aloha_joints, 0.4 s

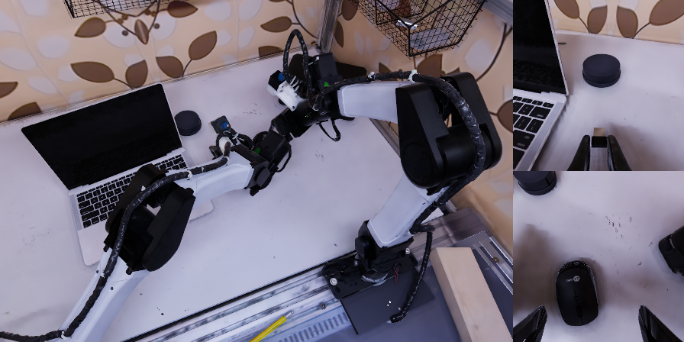R joints -3 91 51 -14 -18 -24, 387 -268 91, 57 29 -77, 45 -89 0, 83. L joints -60 150 116 -35 -66 -65, 403 -89 45, 88 31 -37, 32 -95 -2, 13. Camera -117 3 715, 52 -20 -83, -36 -93 0
[-1.054, 2.618, 2.031, -0.615, -1.149, -1.136, 0.14, -0.045, 1.580, 0.893, -0.253, -0.312, -0.412, 0.90]

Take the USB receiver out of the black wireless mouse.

[-1.039, 2.661, 2.047, -0.622, -1.106, -1.174, 0.10, -0.088, 1.482, 0.691, 0.149, -0.402, -0.299, 0.91]
